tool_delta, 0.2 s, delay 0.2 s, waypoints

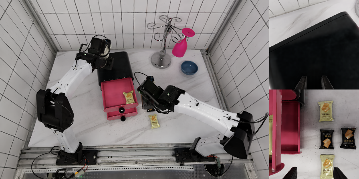R 80 709 347, -15 89 44, 98 8 19, 52. L -141 684 574, 18 78 60, 96 0 -28, 23. Camera 884, 1 86 50, 100 -1 0

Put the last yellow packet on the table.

R538440479483490494501 L481501515500492501499
